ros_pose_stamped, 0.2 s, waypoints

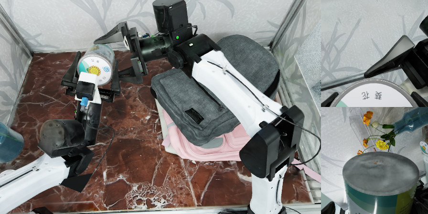R 357 98 377, -15 98 -14, -40 -19 -90, 92. L 342 116 392, 85 -21 48, -9 -96 -26, 80. Camera -7 -26 789, 48 0 -87, -4 -100 -2
right_pose: {position: {x: 0.3573, y: 0.0978, z: 0.3774}, orientation: {x: -0.747, y: 0.109, z: 0.190, w: 0.627}}
right_gripper: {position: 0.0917}
left_pose: {position: {x: 0.3418, y: 0.1160, z: 0.3916}, orientation: {x: -0.492, y: 0.138, z: -0.859, w: 0.026}}
left_gripper: {position: 0.0796}

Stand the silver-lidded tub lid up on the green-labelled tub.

right_pose: {position: {x: 0.3596, y: 0.0760, z: 0.3729}, orientation: {x: -0.748, y: 0.116, z: 0.192, w: 0.625}}
right_gripper: {position: 0.0928}
left_pose: {position: {x: 0.3390, y: 0.1150, z: 0.3947}, orientation: {x: -0.485, y: 0.137, z: -0.863, w: 0.021}}
left_gripper: {position: 0.0737}
